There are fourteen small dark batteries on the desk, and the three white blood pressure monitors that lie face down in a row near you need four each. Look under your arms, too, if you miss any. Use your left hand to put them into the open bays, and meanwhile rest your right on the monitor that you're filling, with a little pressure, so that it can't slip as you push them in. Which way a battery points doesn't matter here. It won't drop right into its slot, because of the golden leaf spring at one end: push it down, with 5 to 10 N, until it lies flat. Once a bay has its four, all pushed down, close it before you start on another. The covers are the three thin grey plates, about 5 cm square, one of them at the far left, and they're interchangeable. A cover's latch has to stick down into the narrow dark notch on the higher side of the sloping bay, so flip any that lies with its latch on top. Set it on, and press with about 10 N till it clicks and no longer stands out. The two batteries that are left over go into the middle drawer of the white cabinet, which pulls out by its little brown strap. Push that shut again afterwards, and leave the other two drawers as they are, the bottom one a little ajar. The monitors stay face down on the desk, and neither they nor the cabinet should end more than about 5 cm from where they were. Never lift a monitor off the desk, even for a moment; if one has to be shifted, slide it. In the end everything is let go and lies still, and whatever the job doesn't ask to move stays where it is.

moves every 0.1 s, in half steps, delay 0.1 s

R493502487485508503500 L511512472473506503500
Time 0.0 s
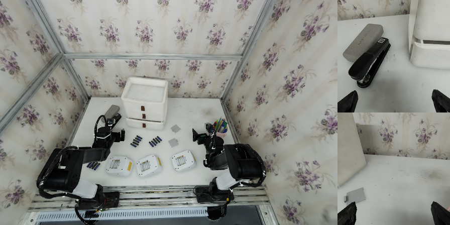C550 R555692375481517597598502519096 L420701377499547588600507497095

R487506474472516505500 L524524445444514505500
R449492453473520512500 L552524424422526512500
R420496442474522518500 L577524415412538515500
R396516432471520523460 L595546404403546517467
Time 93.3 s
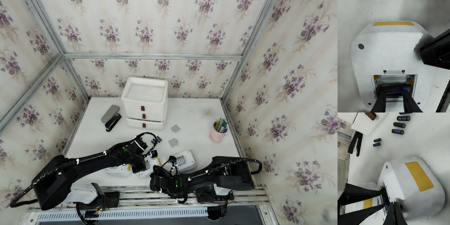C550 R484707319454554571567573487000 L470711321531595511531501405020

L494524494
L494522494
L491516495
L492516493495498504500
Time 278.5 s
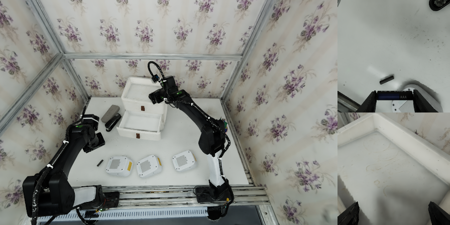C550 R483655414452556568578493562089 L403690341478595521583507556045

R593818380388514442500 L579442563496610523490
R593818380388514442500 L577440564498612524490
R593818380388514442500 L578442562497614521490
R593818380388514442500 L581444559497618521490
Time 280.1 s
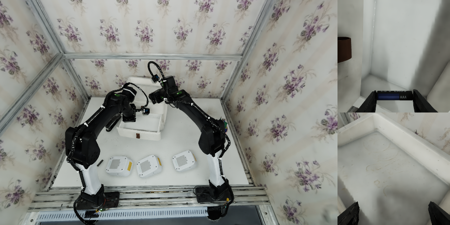C550 R483655414452556568578493562089 L450681383507594533505533406044

R593818380388514442500 L521570519504516497490
R593818380388514442500 L517556510500514496490
R593818380388514442500 L517524510503510495490
R593818380388514442500 L518502508504508493490
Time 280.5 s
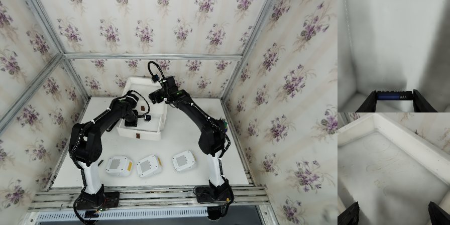C550 R483655414452556568578493562089 L450694384507595531498531405044

R593818380388514442500 L517492507504504493490
R593818380388514442500 L516492504502504492490
R593818380388514442500 L515492502501504494490
R593818380388514442500 L513494501501502494490
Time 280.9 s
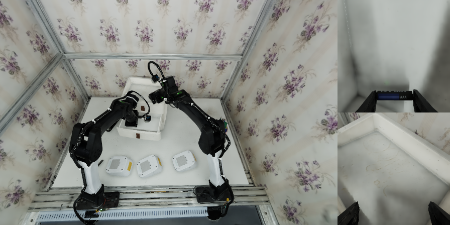C550 R483655414452556568578493562089 L451695385508595532497532405044

R593818380388514442500 L511500504501502494490
R593818380388514442500 L511508509
R593818380388514442500 L508514507
R593818380388514442500 L503522502
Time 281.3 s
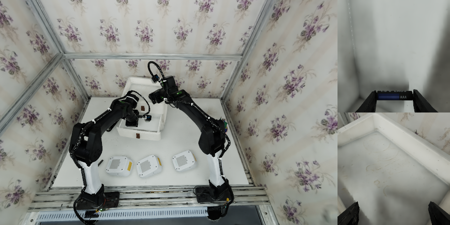C550 R483655414452556568578493562089 L452695386510594532497533406044

R593818380388514442500 L501520498
R593818380388514442500 L501512498
R593818380388514442500 L502506501
R593818380388514442500 L502504501
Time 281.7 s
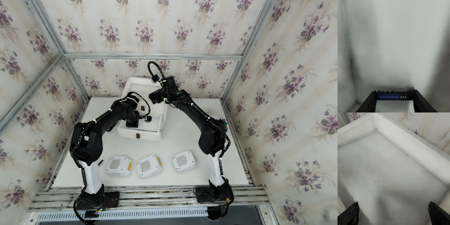C550 R483655414452556568578493562089 L452697386510594532497533406044

R593818380388514442500 L501504498
R593818380388514442500 L501504498
R593818380388514442500 L501504498
R593818380388514442500
R593818380388514442500
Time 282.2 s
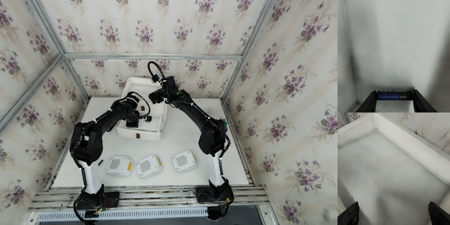C550 R483655414452556568578493562089 L452697386511594532497533406044

R593818380388514442500
R593818380388514442500
R593818380388514442500
R593818380388514442500 L501500498499500502514
R593818380388514442500 L501500498499500502507
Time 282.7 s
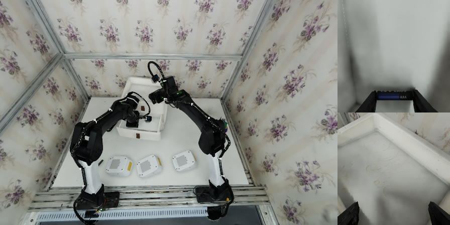C550 R483655414452556568578493562089 L452698386511594532497533406045

R593818380388514442500
R593818380388514442500 L498502495
R593818380388514442500 L497502496
R593818380388514442500 L497502496
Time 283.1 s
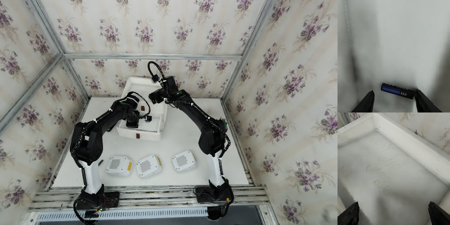C550 R483655414452556568578493562089 L452697387511594533496533406051

R593818380388514442500 L497502496
R593818380388514442500 L493476480494500503500
R593818380388514442500 L489448462488500505500
R593818380388514442500 L491404463492500502500
R593818380388514442500 L495364472
R593818380388514442500 L481362476508496498500
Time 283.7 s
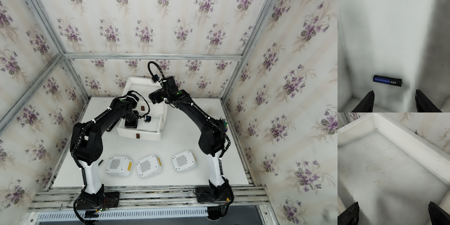C550 R483655414452556568578493562089 L451692382508596526496526404051

R593818380388514442500 L465376469512492495500
R593818380388514442500 L431390447513476493500
R593818380388514442500 L406392443516462493500
R593818380388514442500 L397432438517434486510
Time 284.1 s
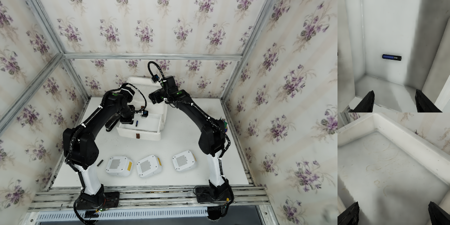C550 R483655414452556568578493562089 L446676378508595529500529404051

R593818380388514442500 L405476436519414483510
R593818380388514442500 L423520436515400481506
R593818380388514442500 L435536452518392480500
R593818380388514442500 L442532465521386479500
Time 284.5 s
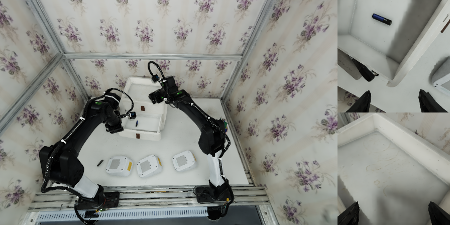C550 R483655414452556568578493562089 L432677363501595531537528412060

R593818380388514442500 L441528469523382479500
R593818380388514442500 L442524472525382480500
R593818380388514442500 L442524472525380480500
R593818380388514442500 L445526471524380481500
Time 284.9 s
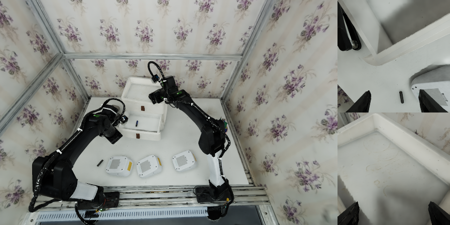C550 R483655414452556568578493562089 L426685354492595529575525438060

R593818380388514442500 L445528471524380481500
R593818380388514442500 L444530469523380483500
R593818380388514442500 L442532468525380484500
R593818380388514442500 L443534466525380484500
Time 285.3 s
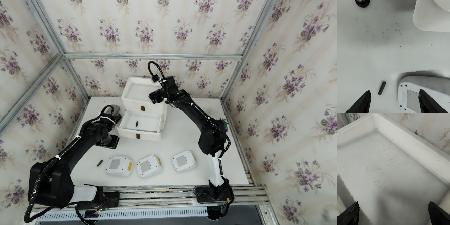C550 R483655414452556568578493562089 L418695345483596522598518494060

R593818380388514442500 L443538463525382484500
R593818380388514442500 L439542461525382484500
R593818380388514442500 L437546460524384486500
R593818380388514442500 L443546466522394489500
